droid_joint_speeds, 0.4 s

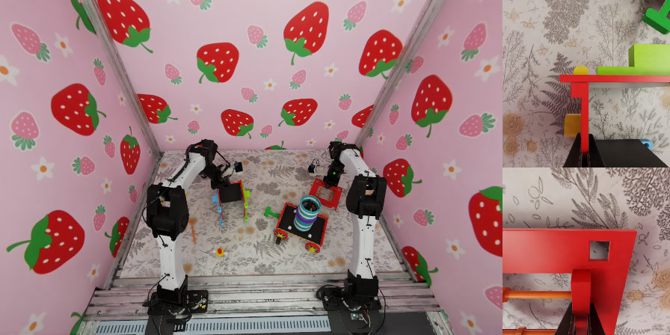R joints -4 140 127 -76 1 -65, 475 -343 45, 1 -1 -100, 87 -49 1, 12. L joints -12 119 106 -66 27 67, 417 146 131, 8 -48 -87, -99 -17 0, 5. Camera -132 66 863, 67 -2 -74, -2 -100 1

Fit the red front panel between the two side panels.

[0.00, 0.00, -0.01, 0.00, 0.00, 0.00, 1.00, 0.00, 0.00, 0.00, 0.00, 0.00, 0.00, 1.00]
